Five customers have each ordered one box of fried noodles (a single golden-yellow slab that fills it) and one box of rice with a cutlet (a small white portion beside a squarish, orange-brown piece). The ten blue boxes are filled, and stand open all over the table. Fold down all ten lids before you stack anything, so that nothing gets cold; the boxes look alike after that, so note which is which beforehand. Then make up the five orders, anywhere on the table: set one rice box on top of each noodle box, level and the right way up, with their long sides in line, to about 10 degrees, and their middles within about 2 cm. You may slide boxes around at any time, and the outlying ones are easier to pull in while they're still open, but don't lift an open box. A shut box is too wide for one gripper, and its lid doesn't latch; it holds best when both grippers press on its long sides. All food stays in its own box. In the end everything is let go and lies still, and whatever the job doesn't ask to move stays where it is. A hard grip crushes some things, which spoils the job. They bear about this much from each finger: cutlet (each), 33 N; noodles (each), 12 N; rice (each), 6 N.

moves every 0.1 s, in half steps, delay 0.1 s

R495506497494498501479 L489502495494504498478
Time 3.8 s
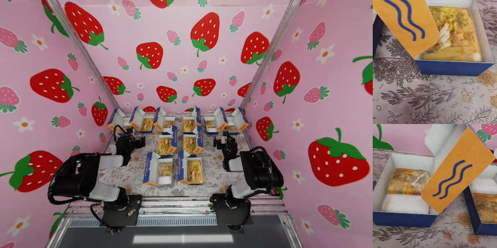C550 R559673369503526596599488500096 L404679369498547588600494505096

R490512493490496501479 L478506493488506497478
R481506489484490502488 L437488494486506493488
R472492488483486503500 L407460503489508491500
R461478491485482504500 L377430512499508487500
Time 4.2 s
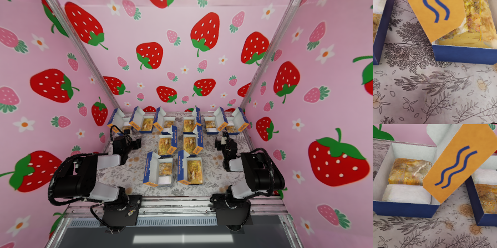C550 R558675367502532595599488502075 L396681367497554584599492508075

R452474492485480504500 L370422512502512487500
R450478488479478506500 L371426510504514486500
R449480486478478504500 L372432511507516486500
R449476483477476506500 L398458523506516487500
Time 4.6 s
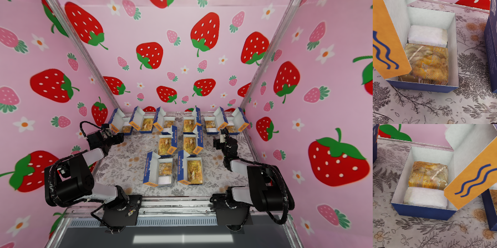C550 R553670367493537593599490511075 L368668370495551586598486514075

R447474482477476506500 L421478532504514491500
R444472480476474508500 L463500545503512495500
R439468479476472508500 L491510557504510498500
R440462482478472507500 L504518563506508499500
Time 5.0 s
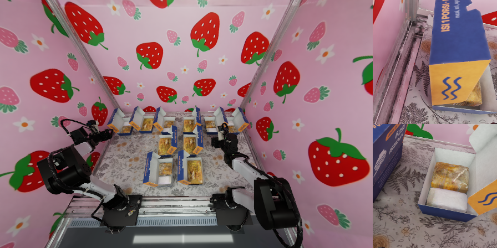C550 R546664365482544588597494522075 L352666374497550587597482514075

R440456482478474507500 L507516572506506502500
R451458487487480506500 L502512576508504503500
R462458492494484506500 L495508576509502504500
R478474493497490505500 L492502562508500506500
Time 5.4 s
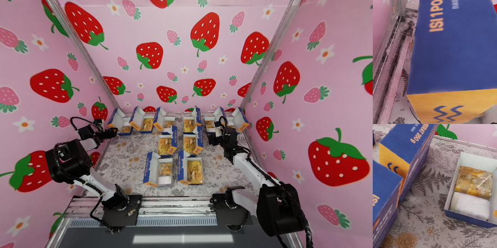C550 R538657364472550582594498533075 L354672383502551586597480510075

R486482496498494503500 L494500549507500504500
R489482498 L496490531507500504500
R491480499503496502500 L494486523507500504500
R492476502505496503500 L493484517507500504500
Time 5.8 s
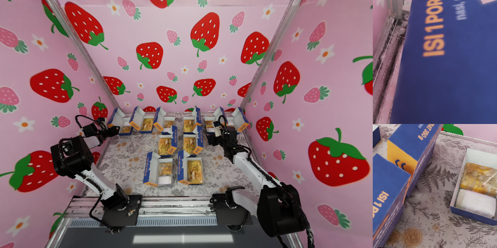C550 R537657363470553580594500535075 L354675388502551586598480509075

R491474503505496503500 L493486517507500504500
R492476502505496503500 L494486516507500504500
R494484501 L494486516507500504500
R497494498 L496488514
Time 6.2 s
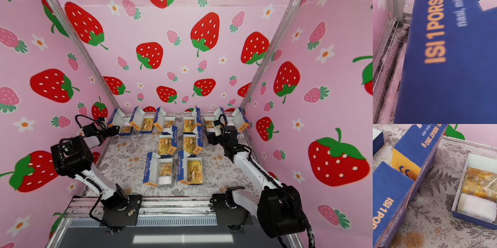C550 R536655364469551580593500536075 L354674389502550587598481509075

L499492509
L499496504
hold
hold
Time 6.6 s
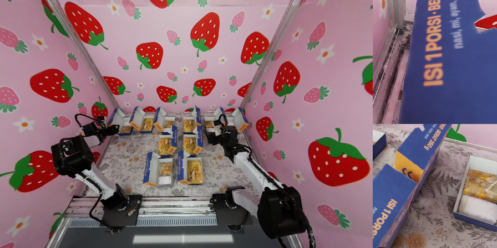C550 R536654364468550580593501537075 L353673391501548588598482509075

hold
R503512495489500495500 L500502500498500499460
R506520487477502492500 L500502500498500499460
R504520493470500487500 L503500499499500502475
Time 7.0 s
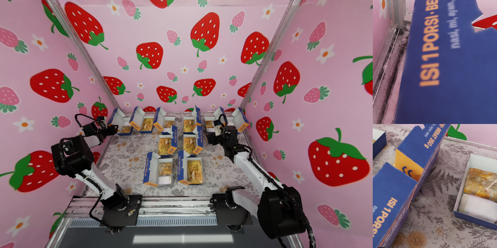C550 R536654363468552579593501537075 L354673391501548588598482509049

R504524498465500484500 L503500499499500502488
R506552506472502484500 L508498496498500503488
R506574506482502488500 L510498492499500504488
R500590500488500489500 L514496476
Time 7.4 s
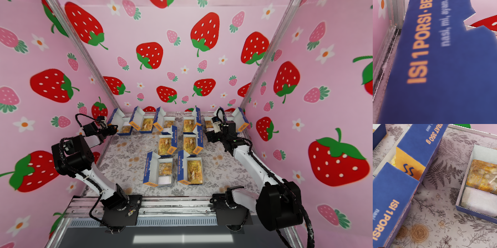C550 R535654365469561573593502537075 L354673391501548588598482509043

R491592499491498492500 L520496458501502503490
R465566503496492492500 L527496431
R442538507499488494500 L531498410497506501490
R416520514505484496500 L538500396497508501490
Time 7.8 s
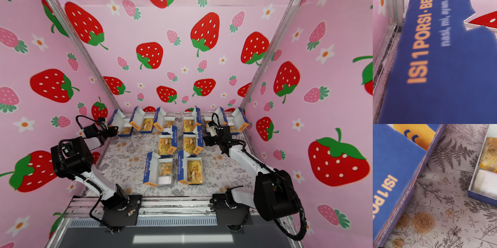C550 R531666363468567567591502541075 L356673386500548588598483509043

R402514521506482499500 L538500386497508501490
R397524528506484499500 L541502381498508499490
R401536530507484500500 L544504380497508498490
R425540522504490498500 L545504386498508496490
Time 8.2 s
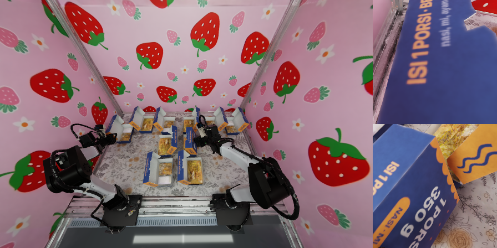C550 R513670364460567562585502553075 L360673370499549587598484510043

R447536515502494497500 L546506391498510496490
R472508517 L541504405499510497490
R488488518507502500500 L540504418499510497490
R498488518506504499500 L533502443501508498490
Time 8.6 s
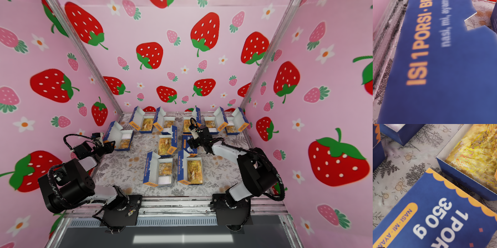C550 R504675364456568558581502559075 L363673354499550587598483511043

R503496514 L529502459501508498490
R505502511 L524500475501508498490
R507506507 L521500483501508498490
R506506506 L522500486501508498490
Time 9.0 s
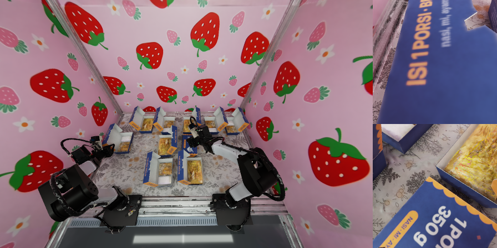C550 R503673365455567559581502559075 L364673349498550587598484511043

R506506506 L521500487501508498490
R504506505 L521500487502508497490
R502506504 L521500487502508497490
R501504503 L519500489502506497490
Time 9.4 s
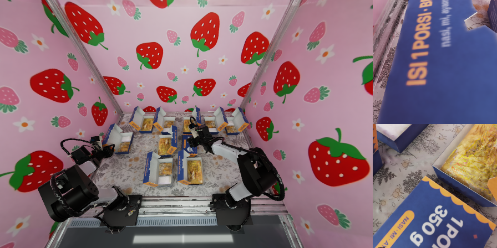C550 R504673366457567560582501558075 L365673349499550587598484511043

L516500494501506498490
L511500498
L507500500
hold
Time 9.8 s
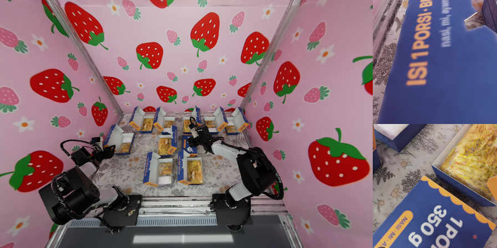C550 R504674366457568560582501557075 L367673348501550587598484508043

hold
hold
hold
hold
R500504486496488495462 L500502500499500497532
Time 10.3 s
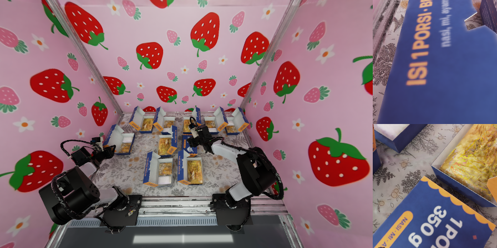C550 R504674366457567560582501557075 L367673348502549587598483508043

R500508471491476492462 L501504498499500497532
R502504451488458485480 L504504486496500495522
R502498429485442483500 L506506473492500494500
R505484417486432486500 L506494451487498494500
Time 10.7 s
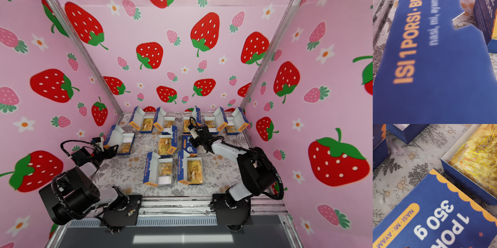C550 R503675363454571554576499565038 L369673347505549587598481505073

R506470408486424488500 L508484433486498493500
R502464403489420498500 L504452433479496496500
R502466396489418502500 L499424444472494498500
R504468390491418511500 L471408471457492510500
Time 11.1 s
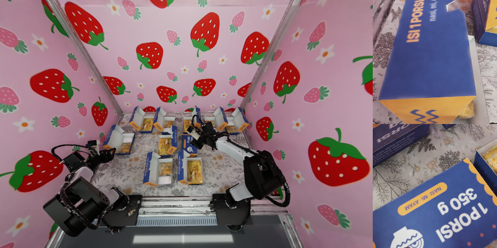C550 R505670355444575535552498586038 L369667339504552586598479508073

R503464387493418517500 L448418485441488521500
R503458391498424525500 L415462498417488531500
R501454393502430533500 L397502504399488536500
R495460410502444533500 L387532511397490540500
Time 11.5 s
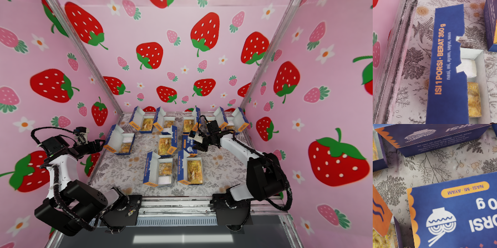C550 R506667345432572513520501598038 L360647342496566575599494511073

R489470426502458530500 L388540510404494544500
R479488445499472523500 L416556504428496536500
R473504458494484516500 L440568501450498529500
R468516465493492510500 L486570488468502519500
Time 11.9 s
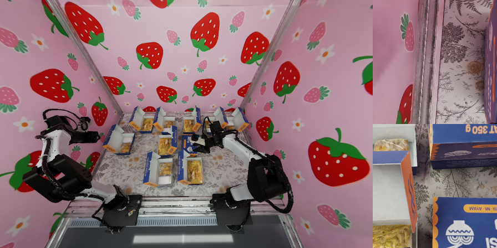C550 R505663339424564504502497600038 L347652350484587546599513509073

R464520471493494507500 L517562492478506514500
R463524473491496506500 L556552499485514512500
R464528478491500506500 L577528508494520513500
R464536478489500505500 L585522513499524516500
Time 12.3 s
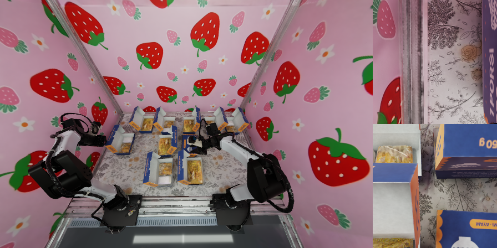C550 R500665338422562503499495600038 L354664350487592538599514500073

R464540481489500502500 L587532514502524516500
R466540482490500501500 L567542508498518513500
R467542481489502498500 L548544500495512511500
R477538477489500498500 L514514500497504512500
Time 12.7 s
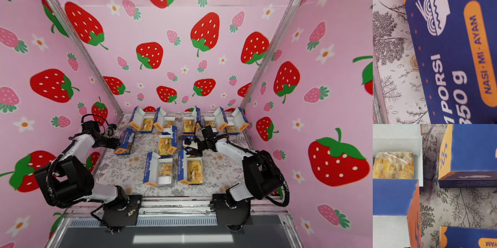C550 R494669337421561501498496600038 L372671351493592540597515482073

R485534476488500497500 L494490501498498513500
R497526479488500497500 L484480502500494514500
R503522478489500498500 L481482499498494513500
R506518477489500498500 L481484499499494512500
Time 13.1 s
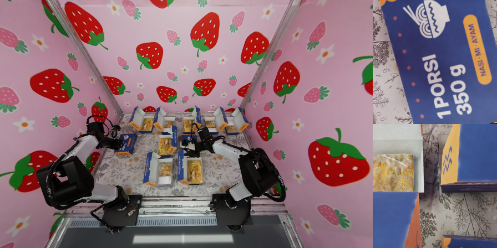C550 R490672336421561501499496600038 L375672351494592539597515479073

R507518476488500497500 L479486498498494511500
R507518476488498497500 L479486498498494511500
R507518476489498498500 L478486500498494511500
R506516477489498498500 L481488499498494511500
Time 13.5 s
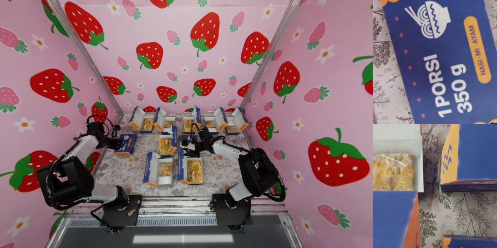C550 R491673336421561501499497600038 L375672351493592539597516479073

R503512481491498499500 L486490500499496509500
R501502488 L492496497
R500500493
R499498494
